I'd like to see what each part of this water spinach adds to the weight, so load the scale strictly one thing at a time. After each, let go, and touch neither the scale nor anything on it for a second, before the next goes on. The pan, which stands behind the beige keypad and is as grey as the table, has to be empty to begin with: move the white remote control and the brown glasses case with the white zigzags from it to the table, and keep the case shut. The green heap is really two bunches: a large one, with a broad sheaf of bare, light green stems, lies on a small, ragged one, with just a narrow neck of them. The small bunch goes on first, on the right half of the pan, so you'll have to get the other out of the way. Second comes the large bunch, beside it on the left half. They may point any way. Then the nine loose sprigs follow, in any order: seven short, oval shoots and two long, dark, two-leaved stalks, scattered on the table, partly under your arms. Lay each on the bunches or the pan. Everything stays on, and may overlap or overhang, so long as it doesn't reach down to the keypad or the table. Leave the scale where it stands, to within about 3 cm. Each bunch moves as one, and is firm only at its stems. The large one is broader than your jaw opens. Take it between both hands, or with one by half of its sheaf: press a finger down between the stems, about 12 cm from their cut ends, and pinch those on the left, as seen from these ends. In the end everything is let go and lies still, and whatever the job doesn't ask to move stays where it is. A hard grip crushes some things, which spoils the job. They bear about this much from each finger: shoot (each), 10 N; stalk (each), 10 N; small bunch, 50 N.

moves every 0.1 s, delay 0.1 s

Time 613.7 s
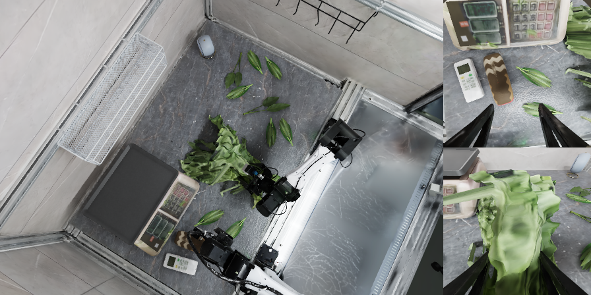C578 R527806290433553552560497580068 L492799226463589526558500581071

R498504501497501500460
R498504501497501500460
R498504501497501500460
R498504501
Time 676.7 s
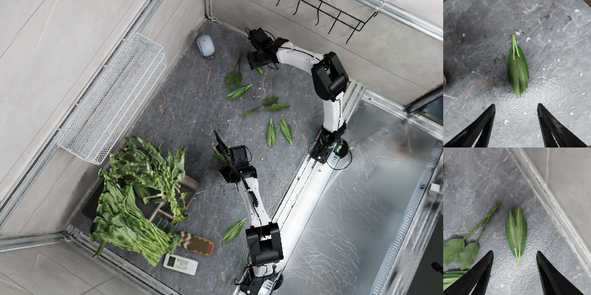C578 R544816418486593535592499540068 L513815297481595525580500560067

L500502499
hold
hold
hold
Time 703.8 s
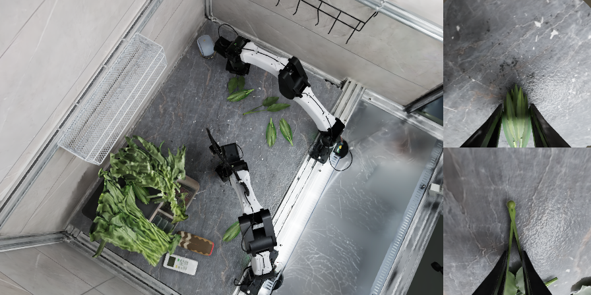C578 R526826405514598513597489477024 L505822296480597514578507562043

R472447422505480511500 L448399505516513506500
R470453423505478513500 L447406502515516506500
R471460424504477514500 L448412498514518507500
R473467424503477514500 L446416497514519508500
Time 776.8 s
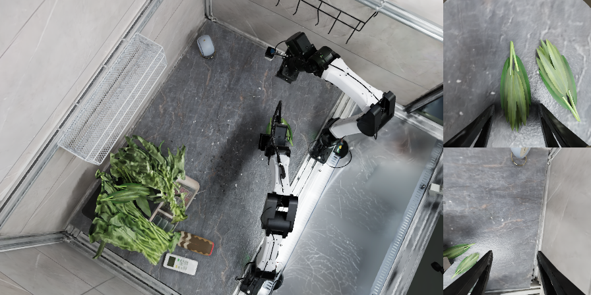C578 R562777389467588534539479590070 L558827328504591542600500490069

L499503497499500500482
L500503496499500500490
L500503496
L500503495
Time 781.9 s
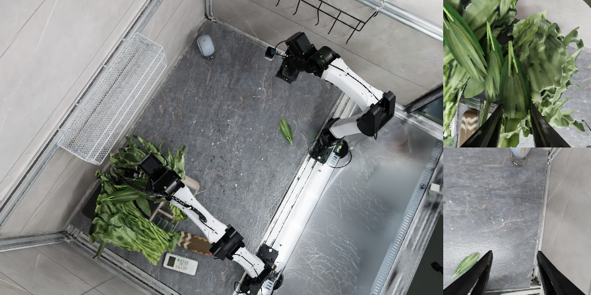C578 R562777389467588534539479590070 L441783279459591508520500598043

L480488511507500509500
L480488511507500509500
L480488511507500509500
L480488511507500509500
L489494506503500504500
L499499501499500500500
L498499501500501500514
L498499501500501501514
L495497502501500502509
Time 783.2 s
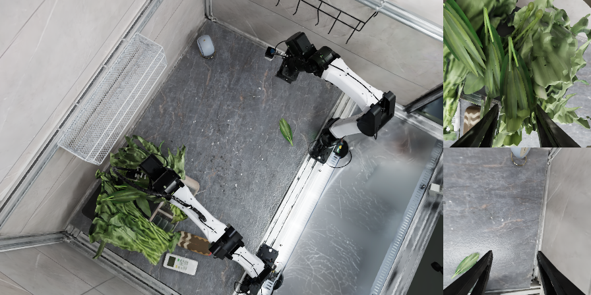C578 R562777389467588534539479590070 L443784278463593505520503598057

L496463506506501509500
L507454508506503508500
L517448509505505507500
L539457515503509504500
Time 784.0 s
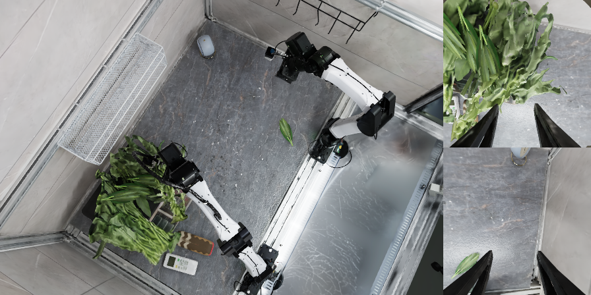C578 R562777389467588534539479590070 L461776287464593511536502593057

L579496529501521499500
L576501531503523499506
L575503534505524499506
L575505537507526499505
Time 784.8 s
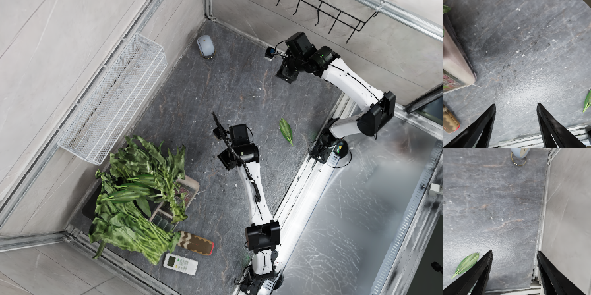C578 R562777389467588534539479590070 L515792306480597517579505561066

L574508545514527500500
L574516545512526500500
L574526545510525500500
L572533544509523500500
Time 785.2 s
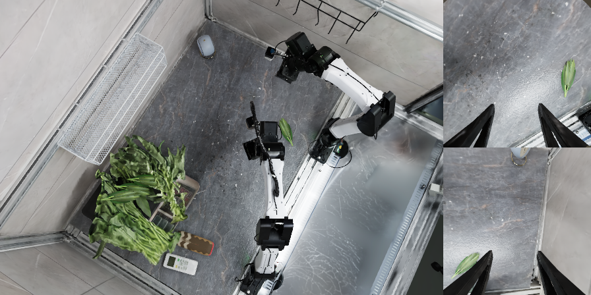C578 R562777389467588534539479590070 L540797316487595529593501536069

L570531544510521500500
L562521544511517500500
L556512544513514499500
L543506539512510499500
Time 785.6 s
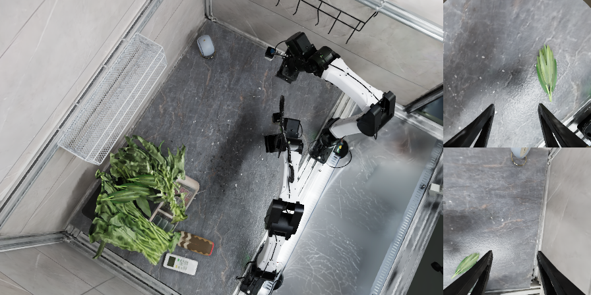C578 R562777389467588534539479590070 L562813325493595531599502515069

L533506532511507499500
L519499524509504499500
L510493519508502499500
L505486516508501499500
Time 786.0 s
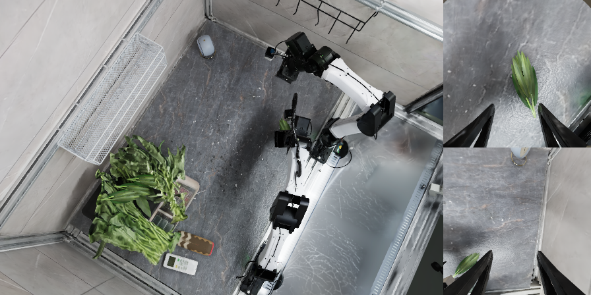C578 R562777389467588534539479590070 L571820330496594535600502508069

L504483516508501499500
L503485514507501499500
L503485514507501499500
L502488512506501499500
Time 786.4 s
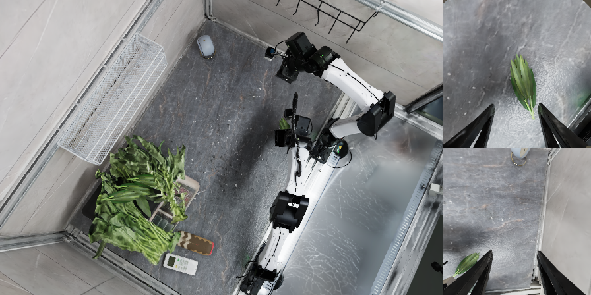C578 R562777389467588534539479590070 L572818332496593537600501508069

L501492507504501500500
L500495504
L500496502
L500496501
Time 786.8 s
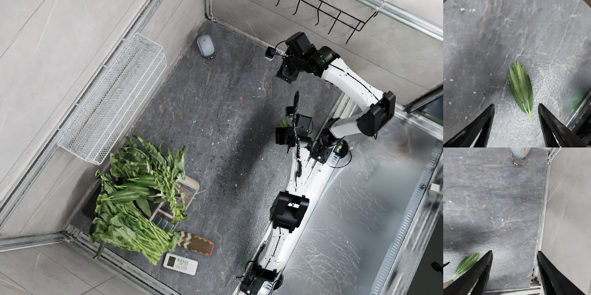C578 R562777389467588534539479590070 L572817334497592540600500507069

L500497500
L499498500
L500498500
L500498500
L500498500
L500498500
L500498500
L500498500
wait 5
L500503507
L500506515
L500514520
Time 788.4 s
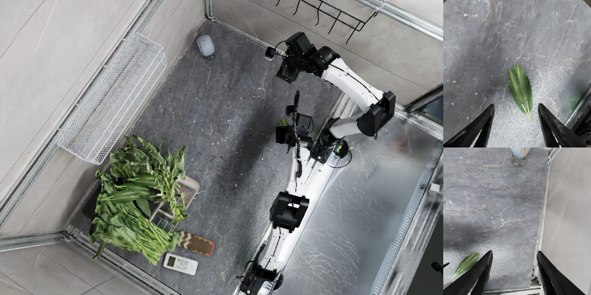C578 R562777389467588534539479590070 L573814336497590543600500507069

L499532516496499501500
L497546507492499502500
L495550504491499502500
L494542500493499501500
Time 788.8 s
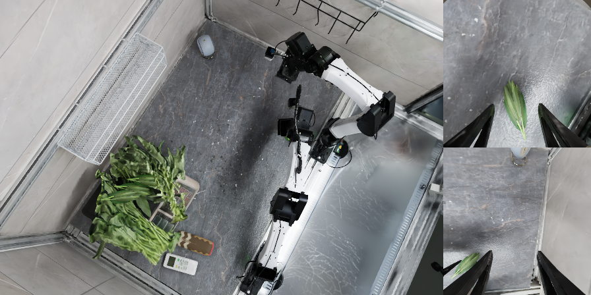C578 R562777389467588534539479590070 L575816344498589546600499507069

L493534499495499501500
L493526497496499501500
L493526498496499500500
L493527497496499501500
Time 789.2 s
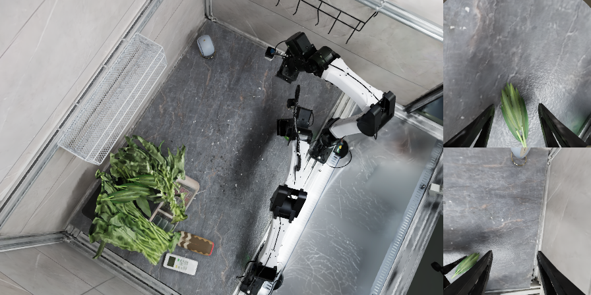C578 R562777389467588534539479590070 L575820344498590544600499507069

L493528497495499501500
L493528496495499501500
L493528496495499501500
L494524496496499500500
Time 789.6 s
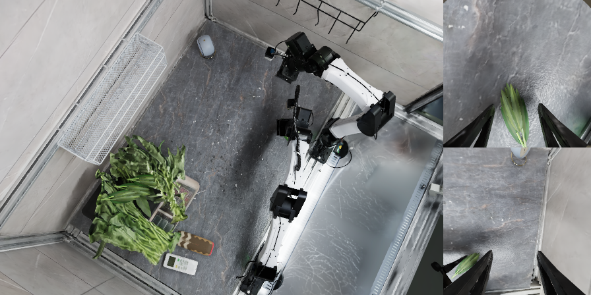C578 R562777389467588534539479590070 L575821345498590544600499507069

L494523496496499500500
L494522496496499500500
L496518496496500500500
L499510497
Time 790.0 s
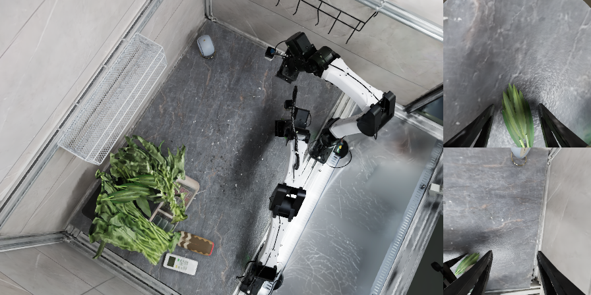C578 R562777389467588534539479590070 L573826344497591542600500508069

L502503498
L502503498
L502503498
L502503498
L502503498
L501503498
L501503498
L501503498
L501503498
L500502498
L500503498499500501482
L500503498499500501482
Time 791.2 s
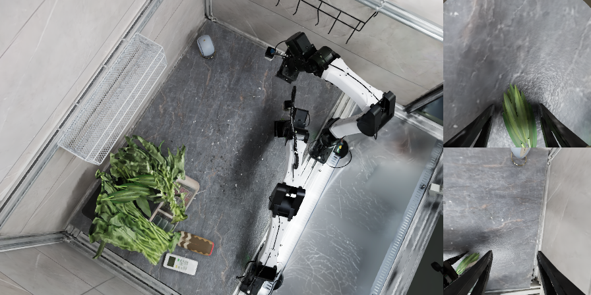C578 R562777389467588534539479590070 L573826344497591542600500508066

L500503498499500500490
L500502498
L500503498
L500502498
L500502498499499500488
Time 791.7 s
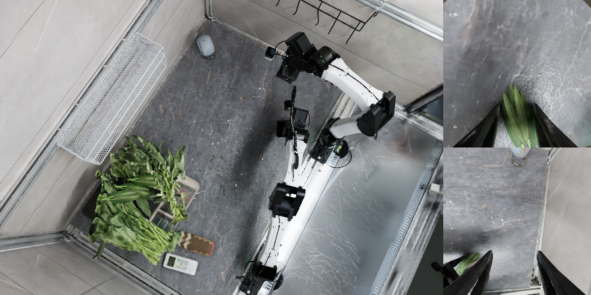C578 R562777389467588534539479590070 L573826344497591542600500507053

L500502498499499500488
L500502498499499501493
L499502498
L499503498
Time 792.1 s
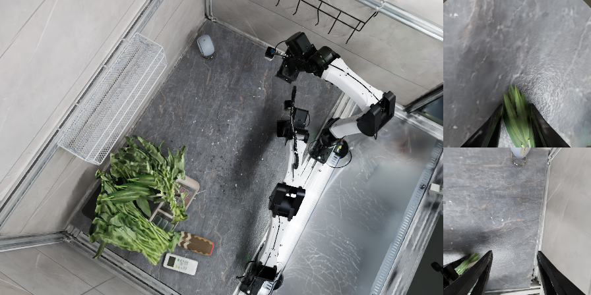C578 R562777389467588534539479590070 L573826344497591542600500507042

L499502498
L499503498
L499502498
L499502498
L499502498
L498502498
L498502498
L498502498
L499502498
L499502498499500500508
L499501498499500500508
L499501498499500500495
L499501498499500500490
L499501498499500500494
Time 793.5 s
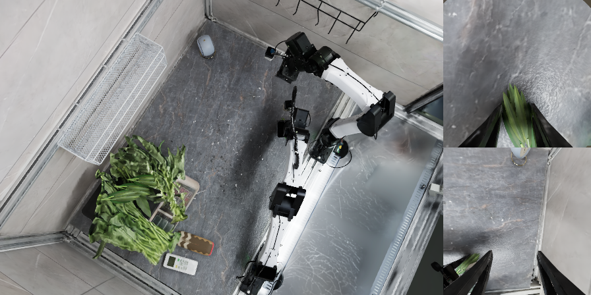C578 R562777389467588534539479590070 L574826344497591542600500508044

L499501498
L499501498
L499501498
L499501498
L499501498
L499501498
L499501498
L499501498
L499501498
L499501498
L499501498
L496492494
L493483490
L481470483500501501500
L470456477501501502500
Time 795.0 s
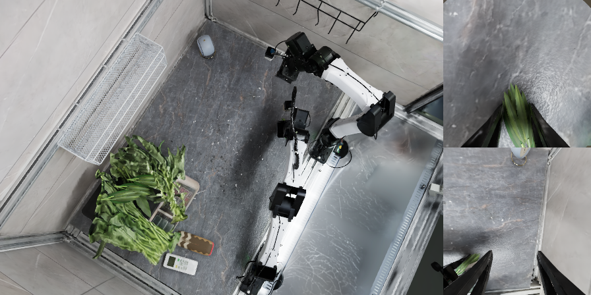C578 R562777389467588534539479590070 L573826343497591542600500508042

L451441473503501503500
L438426477508501503500
L429412484514501503500
L428401491520503503500
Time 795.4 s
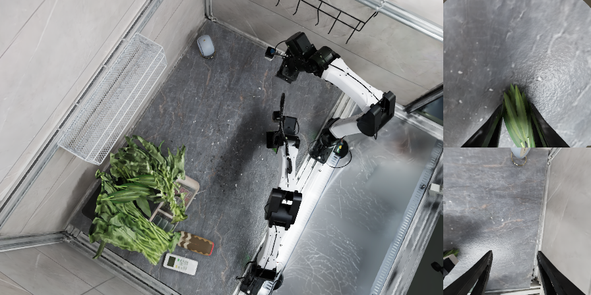C578 R562777389467588534539479590070 L557824328491595529599506509042

L430400494523504503500
L431405494523506505500
L430413493522506506500
L429418491521507507500
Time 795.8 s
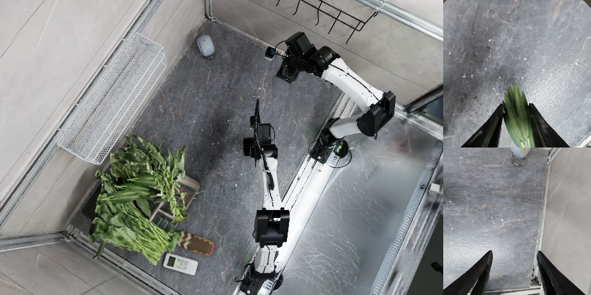C578 R562777389467588534539479590070 L532807318488593534599509512042

L427420489521507508500
L426420487521507509500
L425420486521508510500
L425422484520508511500
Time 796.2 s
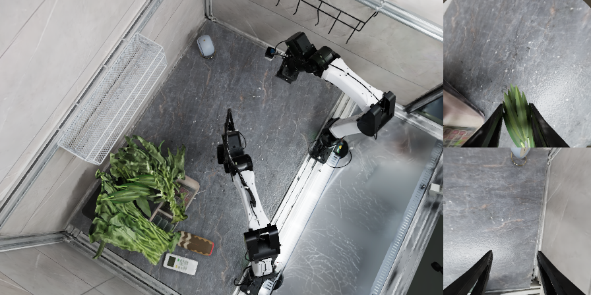C578 R562777389467588534539479590070 L506795310484591539598512513042

L425424483519508511500
L425423483519509512500
L423419485521509513500
L423421486520509514500
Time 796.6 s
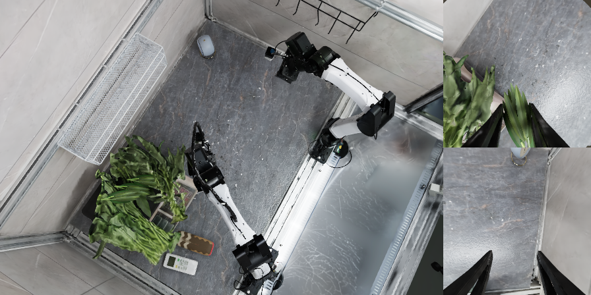C578 R562777389467588534539479590070 L479786300481588544598514515042

L423431485517509513500
L423443486514510511500
L428457486512510510500
L434463486511510510500
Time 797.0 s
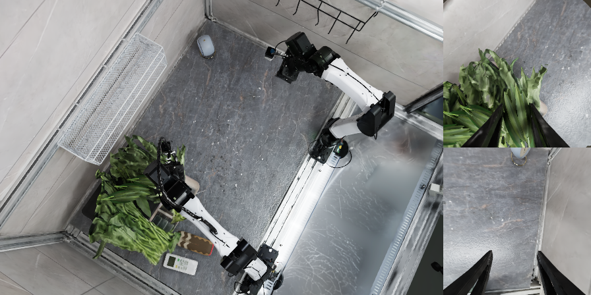C578 R562777389467588534539479590070 L454774292476583551597518516042

L446470489510509510500
L453473494510509510500
L469482500509509509500
L478488504509508509500
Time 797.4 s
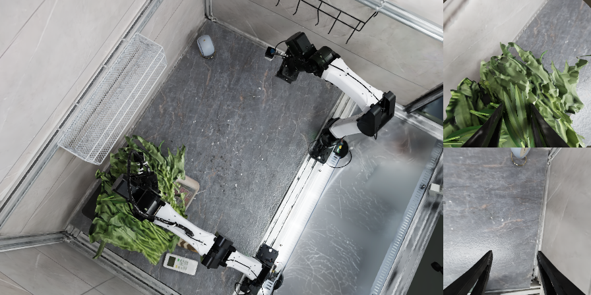C578 R562777389467588534539479590070 L431777284477582553597518515042

L490488508507507507500
L493485512506506506500
L493482512505505506500
L495481510506504506500
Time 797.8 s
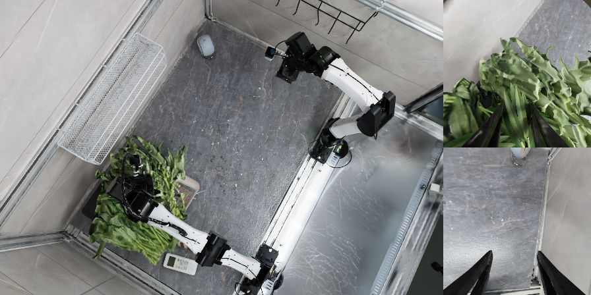C578 R562777389467588534539479590070 L428781284480582553598516512042

L497479508506504506500
L498478508506504507500
L498478508506504507500
L498478508506504507500
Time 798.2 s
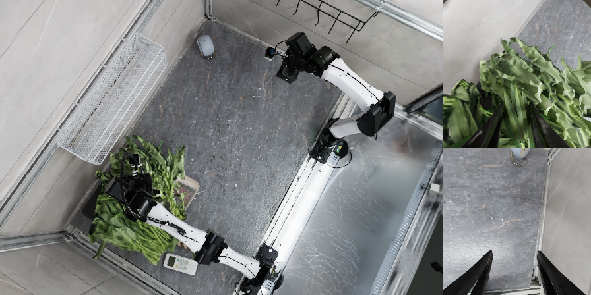C578 R562777389467588534539479590070 L427782284480582553598516512042

L498478507506503506500
L498479507506502506500
L498480506505502505500
L498481504504501505500
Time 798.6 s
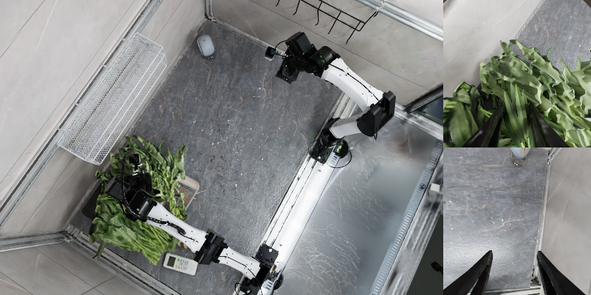C578 R562777389467588534539479590070 L427782285480581555598517510042

L498481502504500505500
L499482501503500504500
L500485500502500503500
L500489499
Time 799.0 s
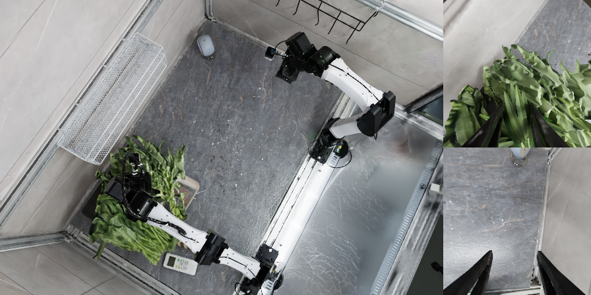C578 R562777389467588534539479590070 L427779286479579558598519509042

L500493499
L500495499
L501498498
L501500498
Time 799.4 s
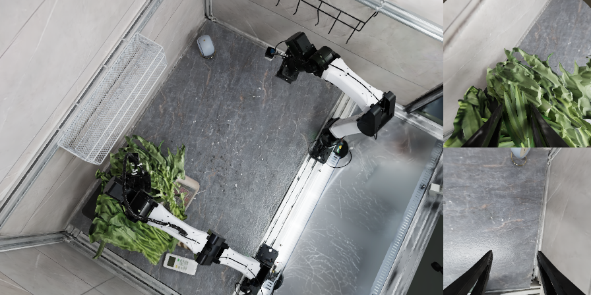C578 R562777389467588534539479590070 L426777287478578559597521509042

L501503498
L501503498
L500503499
L500503500
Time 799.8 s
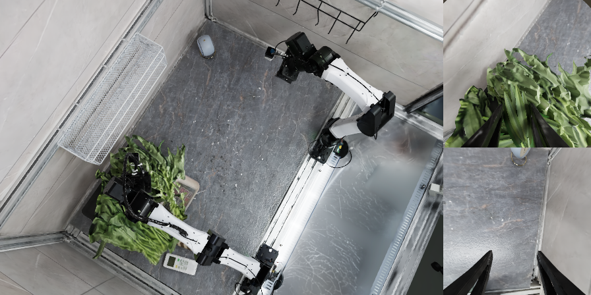C578 R562777389467588534539479590070 L427776286478578559597521509042

L499503500
L499504500
L499504499
L499507500
L499510500
L499510500500499500514
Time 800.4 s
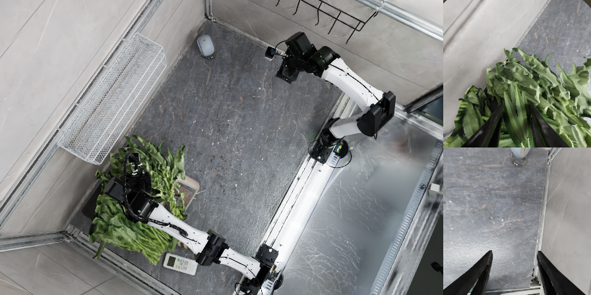C578 R562777389467588534539479590070 L427777286478578558598520509042

L497503500500499502514
L496495501501499503509
L497492500501499503500
L497492500501499503500
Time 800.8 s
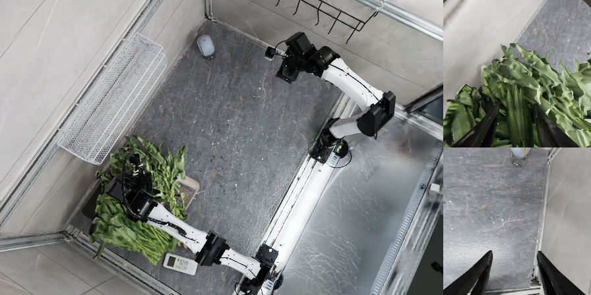C578 R562777389467588534539479590070 L427781286480579557598518509055

L497492500501499503500
L501480496503499505500
L505469491504498506500
L516461483503494502500
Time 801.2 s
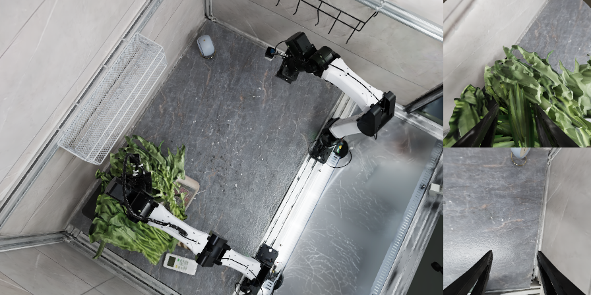C578 R562777389467588534539479590070 L428778285477578558597521510055

L521457478502490498500
L535465466500482491505
L549478455497475484505
L562491445497468480508
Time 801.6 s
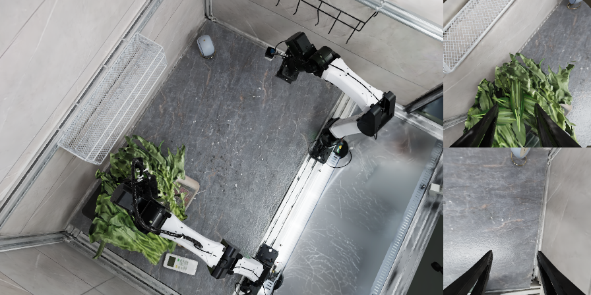C578 R562777389467588534539479590070 L433762281470574560595525517057

L565493443498463481506
L564499444500462483508
L561502449501462486505
L552511455501467487500
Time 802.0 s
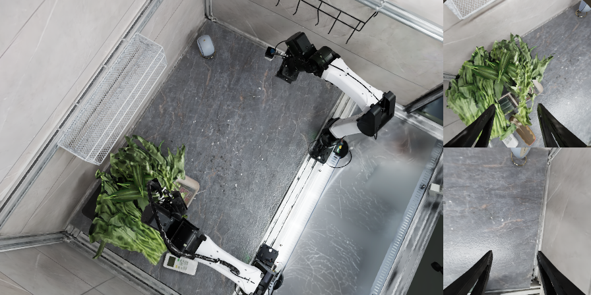C578 R562777389467588534539479590070 L458753260463580548586510550068

L545517459501471489500
L532525469500478490500
L524531476498483491500
L510527488497489493500
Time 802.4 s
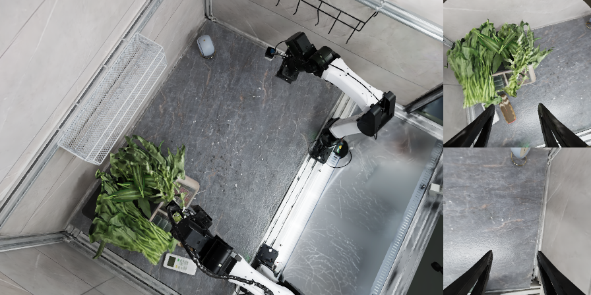C578 R562777389467588534539479590070 L474753247456580541570502571069

L501522496497493494500
L496516501498496496500
L496514501497498496500
L496514502497499497500
